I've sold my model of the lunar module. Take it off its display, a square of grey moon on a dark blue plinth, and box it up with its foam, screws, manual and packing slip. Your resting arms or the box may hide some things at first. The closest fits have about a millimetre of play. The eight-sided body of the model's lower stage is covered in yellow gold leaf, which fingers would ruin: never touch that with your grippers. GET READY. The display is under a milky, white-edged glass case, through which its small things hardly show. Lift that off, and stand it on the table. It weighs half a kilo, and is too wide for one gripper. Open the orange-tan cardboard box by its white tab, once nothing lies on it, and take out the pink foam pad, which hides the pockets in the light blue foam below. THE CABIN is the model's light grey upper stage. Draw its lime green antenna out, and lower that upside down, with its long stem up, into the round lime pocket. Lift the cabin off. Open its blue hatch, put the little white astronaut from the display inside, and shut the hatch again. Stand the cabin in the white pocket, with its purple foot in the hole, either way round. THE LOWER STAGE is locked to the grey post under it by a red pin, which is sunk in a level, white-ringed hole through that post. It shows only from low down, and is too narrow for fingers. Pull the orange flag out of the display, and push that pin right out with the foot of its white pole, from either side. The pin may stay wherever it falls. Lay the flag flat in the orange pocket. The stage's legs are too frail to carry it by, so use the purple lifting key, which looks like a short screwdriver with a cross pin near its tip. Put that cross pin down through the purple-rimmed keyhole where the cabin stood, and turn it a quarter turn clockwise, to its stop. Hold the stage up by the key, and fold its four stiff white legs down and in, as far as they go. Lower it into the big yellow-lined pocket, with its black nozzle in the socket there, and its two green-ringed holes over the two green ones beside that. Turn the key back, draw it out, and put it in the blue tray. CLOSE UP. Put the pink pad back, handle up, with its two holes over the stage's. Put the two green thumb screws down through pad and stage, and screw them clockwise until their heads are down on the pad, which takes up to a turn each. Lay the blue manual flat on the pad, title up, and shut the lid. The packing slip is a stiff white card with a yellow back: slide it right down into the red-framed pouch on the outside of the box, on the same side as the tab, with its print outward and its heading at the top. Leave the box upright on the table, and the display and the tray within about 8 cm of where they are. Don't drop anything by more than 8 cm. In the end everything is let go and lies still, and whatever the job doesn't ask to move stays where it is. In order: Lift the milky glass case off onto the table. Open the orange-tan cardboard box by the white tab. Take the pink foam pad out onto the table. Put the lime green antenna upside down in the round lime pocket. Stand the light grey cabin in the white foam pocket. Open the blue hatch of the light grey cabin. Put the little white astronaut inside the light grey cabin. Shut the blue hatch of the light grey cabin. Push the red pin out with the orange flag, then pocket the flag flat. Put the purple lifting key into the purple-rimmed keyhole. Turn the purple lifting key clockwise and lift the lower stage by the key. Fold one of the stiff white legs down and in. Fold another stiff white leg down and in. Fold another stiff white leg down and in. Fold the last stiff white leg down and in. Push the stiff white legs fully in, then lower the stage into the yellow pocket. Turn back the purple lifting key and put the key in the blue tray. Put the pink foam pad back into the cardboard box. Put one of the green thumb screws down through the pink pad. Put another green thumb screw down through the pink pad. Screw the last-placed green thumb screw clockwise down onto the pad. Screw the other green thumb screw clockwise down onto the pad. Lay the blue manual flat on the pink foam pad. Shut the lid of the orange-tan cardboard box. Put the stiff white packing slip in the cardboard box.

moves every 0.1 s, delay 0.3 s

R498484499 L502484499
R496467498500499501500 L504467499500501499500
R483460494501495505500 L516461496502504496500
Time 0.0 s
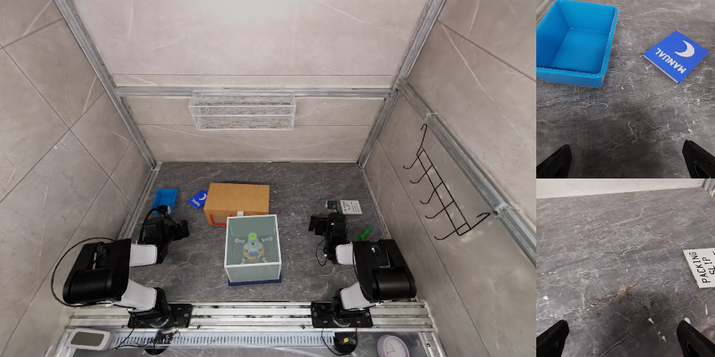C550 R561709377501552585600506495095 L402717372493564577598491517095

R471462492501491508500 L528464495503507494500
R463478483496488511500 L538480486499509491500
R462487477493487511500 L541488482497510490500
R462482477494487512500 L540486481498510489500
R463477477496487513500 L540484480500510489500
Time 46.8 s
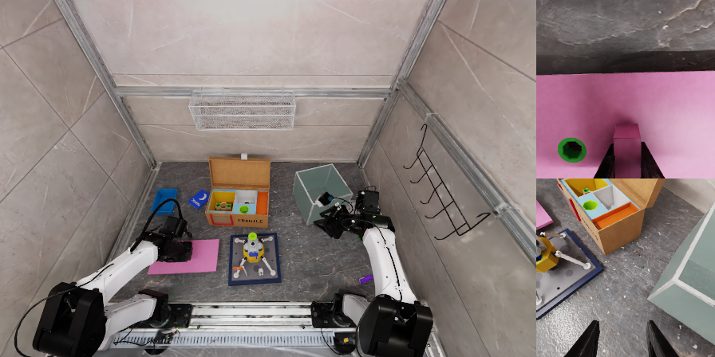C550 R546676354439564547562501579041 L421716337499597522600500506018

L500511504
L500511504
L500511505
L500513504
L500511503
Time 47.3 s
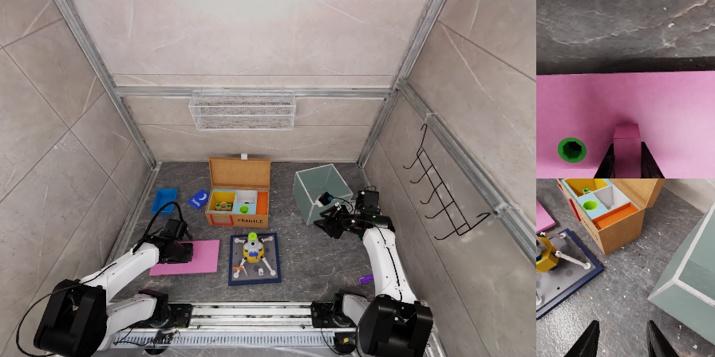C550 R546676354439564547562501579041 L421719337499597524600500506018

L500508503
L500505503
L500505503
L500505502
L500504501
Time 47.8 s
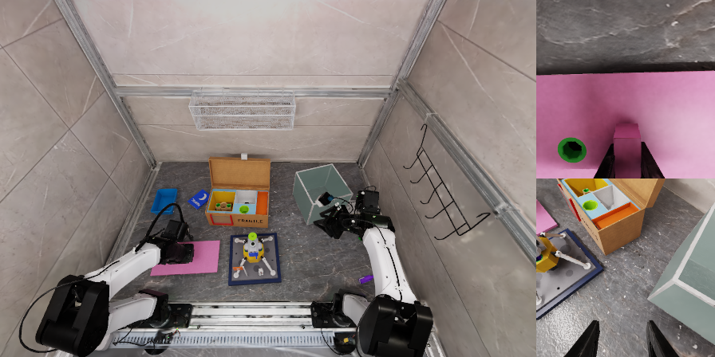C550 R546676354439564547562501579041 L421722338499597524600499506018

L500503500
L500502500
hold
hold
L500502500500500500528
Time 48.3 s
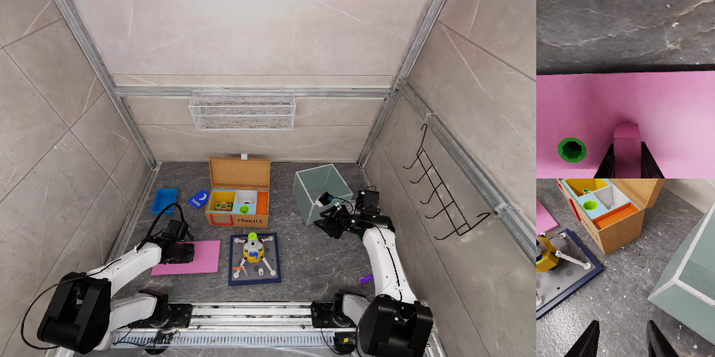C550 R546676354439564547562501579041 L422722338499597524600500506018

L500502500500500500528
L500501500499500500517
hold
L499500498
L499500498
L499500498
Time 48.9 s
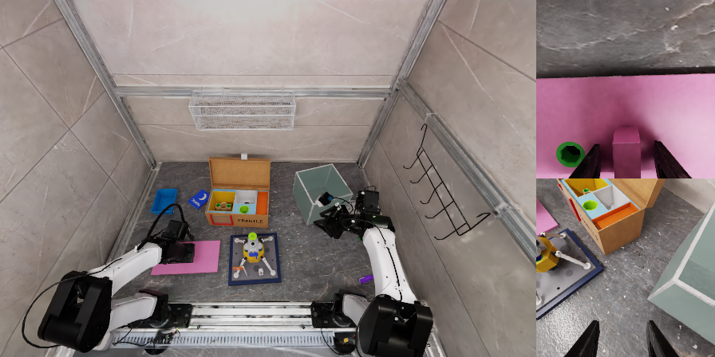C550 R546676354439564547562501579041 L422723339499597525600499505045

L500500498
L500500498
L500500498
L500500498
L500500498
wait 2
R487499497499493498500 L500489500
R473498495498487496500 L500478500
R456496491497478494485 L502470504503503498500
R449494491497474491485 L504465510506506496500
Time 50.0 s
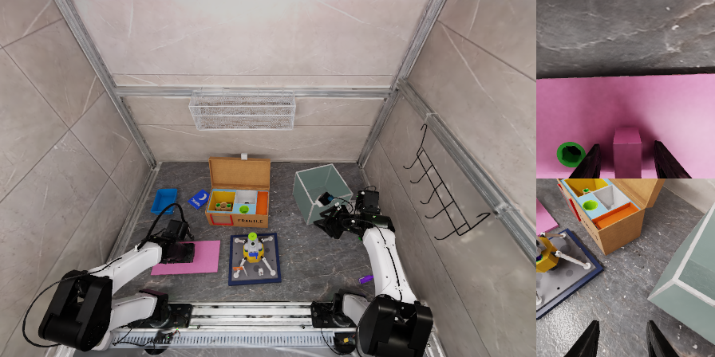C550 R546676354439564546561501579041 L421723338499597524600500505045

R443495489498471489492 L506465513508514494494
R441498487498470488500 L510465515510521492494
R441500485499471488500 L514459518514528490488
R443500486500473488500 L518454521517534489488
R449501488501477489500 L520450523521537488488
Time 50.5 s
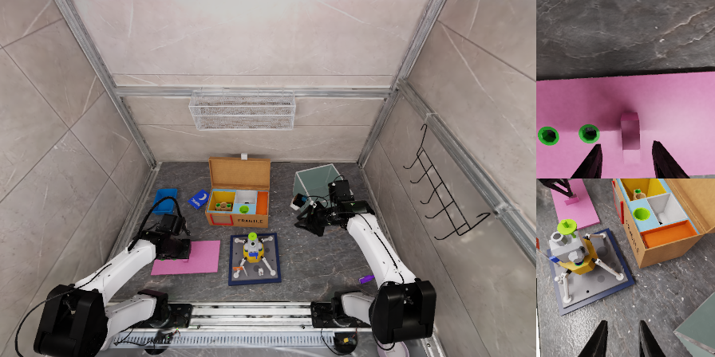C550 R524674349431570519530503595027 L421713340502597525600498501041

R455501490502480490500 L522449523523539488491
R465502492503484492500 L523449521525540489494
R471503494503487493500 L525448520527540489500
R477503495503489494500 L524452518526536490500
R480502497503491494500 L523456516525533490500
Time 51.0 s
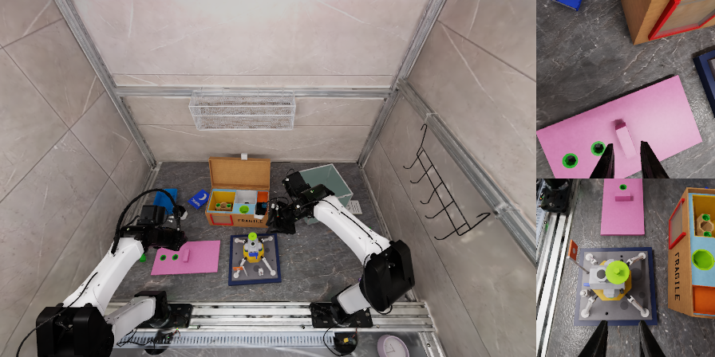C550 R500675342437578493493503600027 L423698346523590537594489467021

R489501499503494496500 L521463513522528491500
R496501502502497497500 L519466511521525492500
R502500503502500498500 L517469510519521493500
R502500504 L515470510518518494500
R502499504 L512475508515513495500
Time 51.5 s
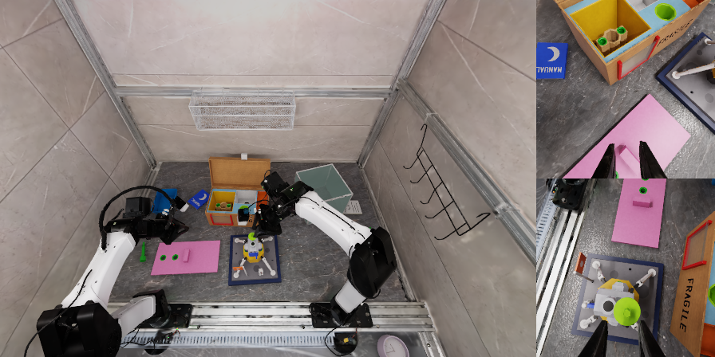C550 R490676339443581486479503598027 L428685351546577544576491436020

R502499504 L510480506512510496500
R501499503 L509484505509507496500
R501499503 L507485505508505497500
L506486505508504497500
L506486505508504497500
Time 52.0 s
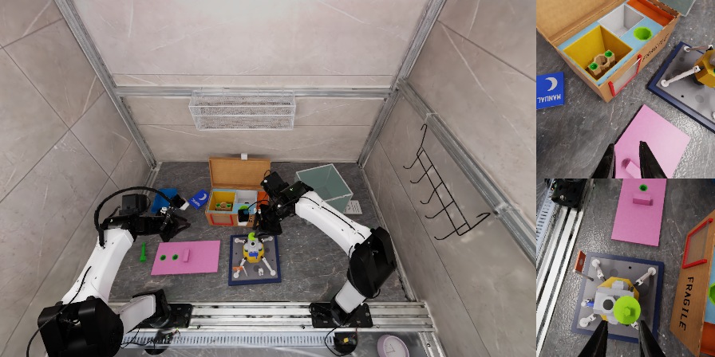C550 R491676340444581486479502598027 L430681352555571544566496425020

L505487505507503498500
L503489505506502499500
L502492504504501500500
L501496502
hold
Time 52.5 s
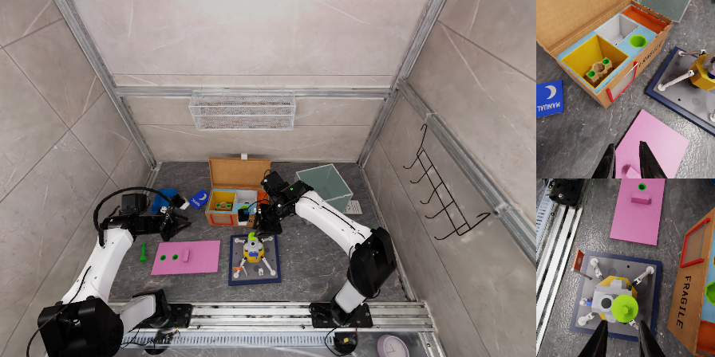C550 R491676340444582487479501598027 L432679353558568545563497423020

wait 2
R497504500
R495508500
R495508501
R494510500
R494511499
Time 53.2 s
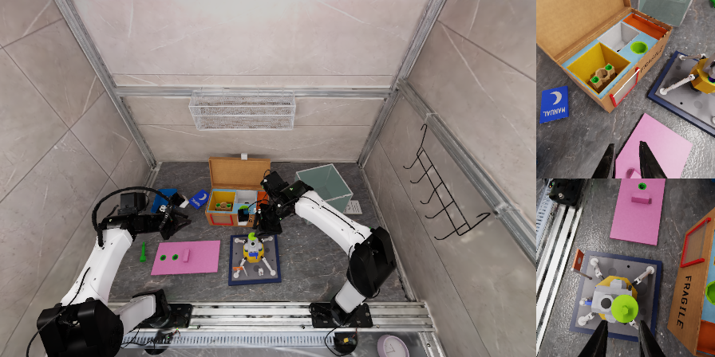C550 R491676340444582487479501598027 L432677353559566547563499422020

R494512498
R495514497498500499494
R495515497498501499494
R496514497
R497511497
